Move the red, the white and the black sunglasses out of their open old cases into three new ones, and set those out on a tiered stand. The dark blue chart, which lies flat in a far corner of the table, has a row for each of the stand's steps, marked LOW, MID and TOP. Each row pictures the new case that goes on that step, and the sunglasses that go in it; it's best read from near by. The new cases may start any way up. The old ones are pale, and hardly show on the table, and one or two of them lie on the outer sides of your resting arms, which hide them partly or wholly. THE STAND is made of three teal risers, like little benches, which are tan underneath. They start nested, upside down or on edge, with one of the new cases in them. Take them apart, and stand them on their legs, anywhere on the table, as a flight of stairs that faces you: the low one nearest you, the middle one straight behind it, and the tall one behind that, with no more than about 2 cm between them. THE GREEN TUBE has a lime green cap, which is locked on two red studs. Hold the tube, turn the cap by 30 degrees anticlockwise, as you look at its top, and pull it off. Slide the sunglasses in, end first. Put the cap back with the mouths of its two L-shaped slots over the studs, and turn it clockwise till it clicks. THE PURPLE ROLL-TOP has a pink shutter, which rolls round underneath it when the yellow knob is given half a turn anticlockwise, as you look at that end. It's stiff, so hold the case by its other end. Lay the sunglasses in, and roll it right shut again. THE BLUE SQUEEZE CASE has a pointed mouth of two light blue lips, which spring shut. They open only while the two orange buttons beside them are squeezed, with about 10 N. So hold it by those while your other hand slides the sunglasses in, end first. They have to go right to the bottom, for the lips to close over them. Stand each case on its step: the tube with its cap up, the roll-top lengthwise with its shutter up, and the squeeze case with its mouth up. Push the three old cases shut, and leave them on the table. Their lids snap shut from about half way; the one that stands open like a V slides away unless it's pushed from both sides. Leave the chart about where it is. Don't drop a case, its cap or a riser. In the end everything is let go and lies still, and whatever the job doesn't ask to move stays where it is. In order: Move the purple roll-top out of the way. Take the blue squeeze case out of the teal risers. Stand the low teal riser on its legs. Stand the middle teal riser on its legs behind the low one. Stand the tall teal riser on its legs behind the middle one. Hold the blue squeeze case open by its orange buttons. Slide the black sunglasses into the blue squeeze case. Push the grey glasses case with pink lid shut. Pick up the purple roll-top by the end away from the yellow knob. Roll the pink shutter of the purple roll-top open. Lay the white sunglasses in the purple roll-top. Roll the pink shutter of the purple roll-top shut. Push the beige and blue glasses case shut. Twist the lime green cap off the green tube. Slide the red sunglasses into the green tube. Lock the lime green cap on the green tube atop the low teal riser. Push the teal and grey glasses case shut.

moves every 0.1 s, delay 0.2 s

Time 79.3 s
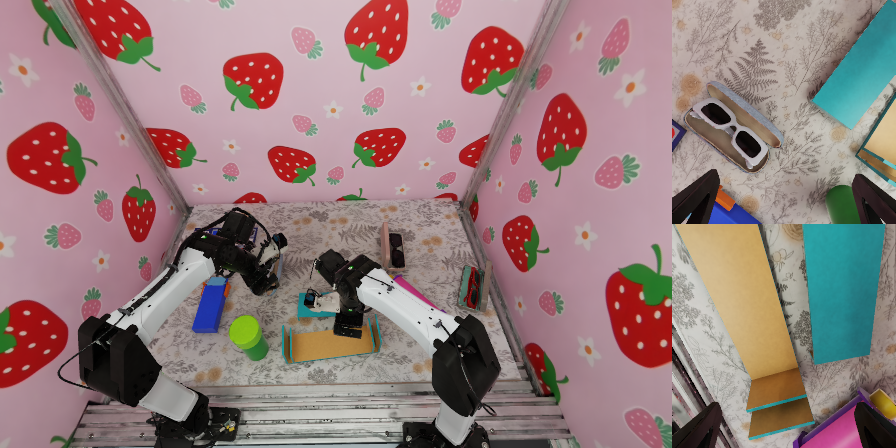C550 R510699329509599507504492600096 L450687357530591529561505421096

R529511487493485473500 L501499502
R525517487493489479500 L501499502
R522522487493492484500 L501499502
R519518487494495488500 L501499502
R513511490495496491500 L501499502
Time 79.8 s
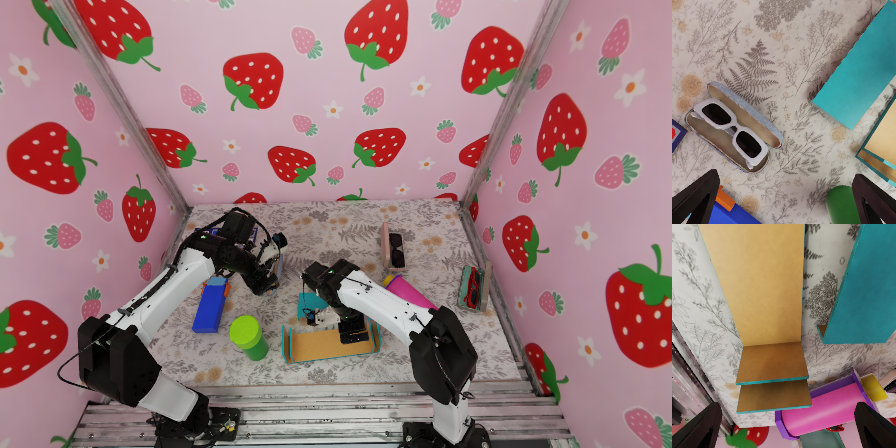C550 R516705327531595507489496599096 L450687357530591529561506421096

R508505492496497494500 L501499502
R508503492496498495500 L501499502
R507503491496498495500
R508503490496498494500
R508503490496498495500
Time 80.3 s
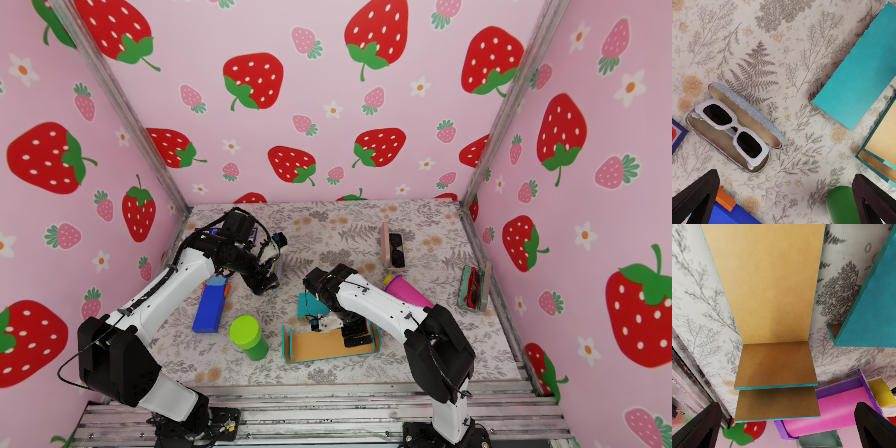C550 R517706327533594508487496599096 L450687357530590530561506421096

R508502491496499495500 L500502500
R506500494497500497500 L500502500
R504499497 L500502500
R502499499 L500502500
hold
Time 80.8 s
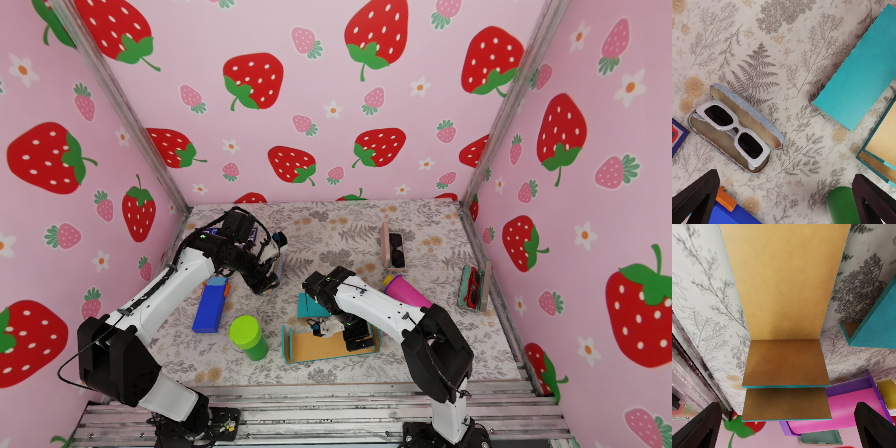C550 R519707325537593505486500599096 L450687357530591530561506421096

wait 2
R501506502
R501512504501500502500
R503516504
R502516505502500503500
R501513507502501503500
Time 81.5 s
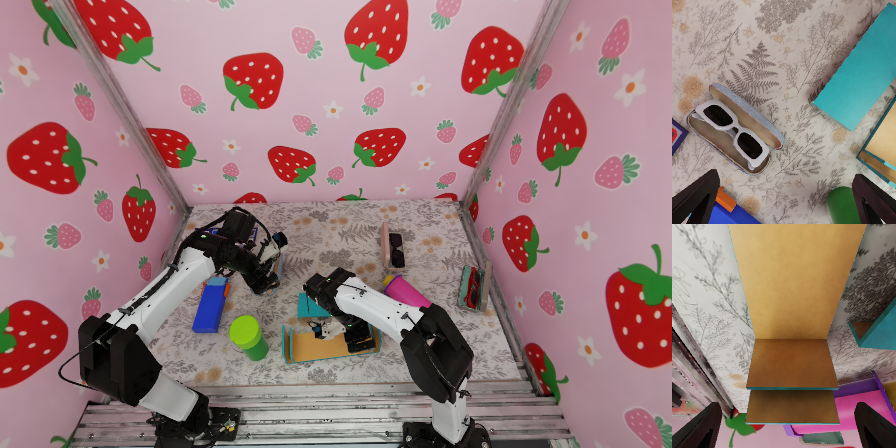C550 R520709324539592504485502599096 L450687357530591530561506421096

R501510508503501503500
R500509508503501503500
R501509507502501503500
R501509507503501503500
R501509507503501503500
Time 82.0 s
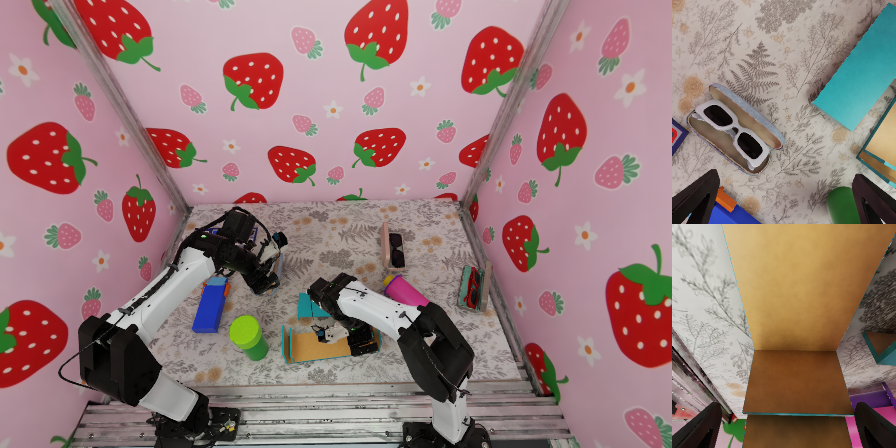C550 R522714324539592503485503599096 L450687357530591530561506421096

R501510506503500503500
R500509507503501503500
R500508508503501503500
R500508508503501503500
R500506507503501503500
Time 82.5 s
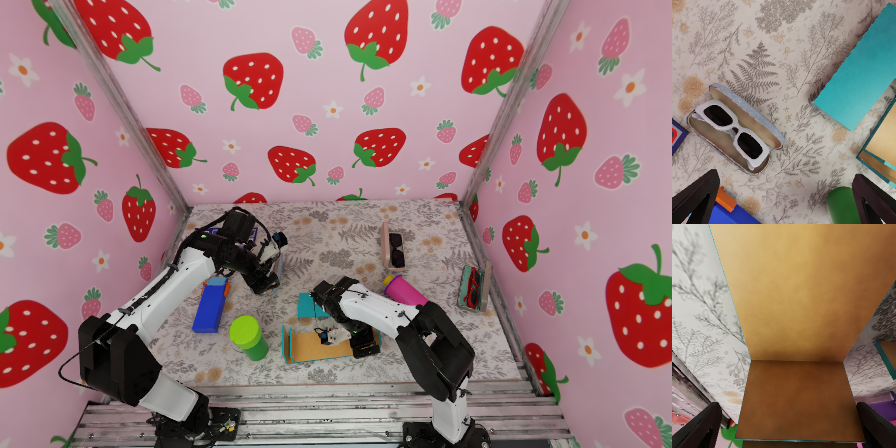C550 R523717324538592503485503599096 L450687357530591530561506421096

R501507506502501502500
R502506506
R502505506
R501504505
R499502506
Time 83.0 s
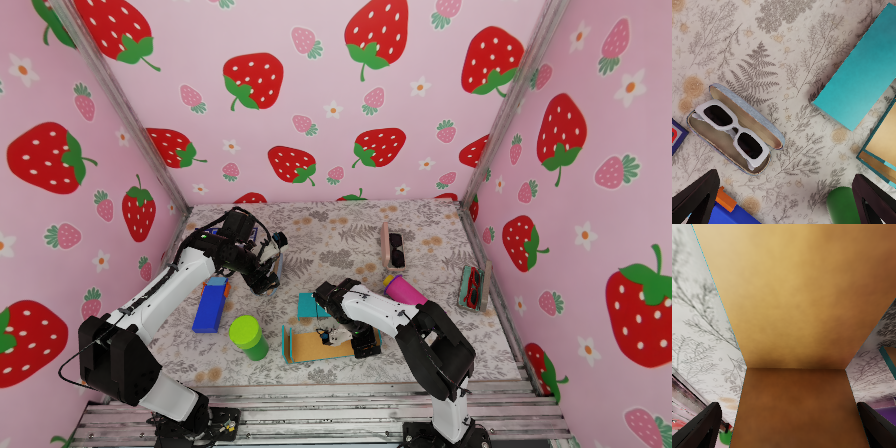C550 R525720324538592503485503599096 L450687357530591530561506421096

R498501506
R499501505
R499501505
R499501504
R499500503
